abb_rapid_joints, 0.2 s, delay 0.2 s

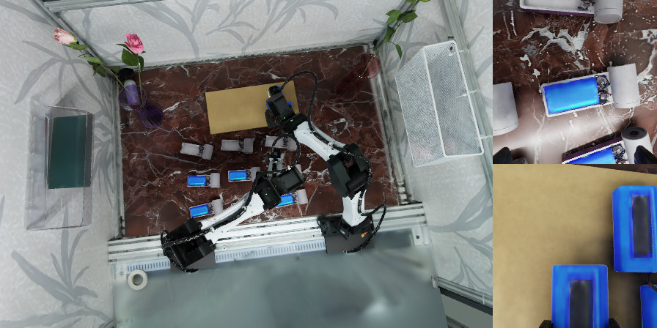R joints 28 125 86 -19 9 15, 479 -83 35, 52 11 -84, 18 -98 -1, 37. L joints -65 102 77 -45 -12 -54, 203 -49 119, 32 -22 -92, -18 -97 17, 86. Camera 108 72 1103, 16 -2 -99, -11 -99 0
T_ROB_R: MoveAbsJ [27.7,125.2,86.2,-19.1,8.7,15.0], vmax, fine, tool0;
T_ROB_R: g_MoveTo 36.9;
T_ROB_L: MoveAbsJ [-64.5,101.5,77.2,-45.0,-11.7,-53.7], vmax, fine, tool0;
T_ROB_L: g_MoveTo 85.5;

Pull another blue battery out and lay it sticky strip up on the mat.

T_ROB_R: MoveAbsJ [27.6,125.9,85.3,-19.3,9.3,15.3], vmax, fine, tool0;
T_ROB_R: g_MoveTo 0.0;
T_ROB_L: MoveAbsJ [-66.0,107.4,82.6,-52.3,-12.4,-59.1], vmax, fine, tool0;
T_ROB_L: g_MoveTo 86.3;
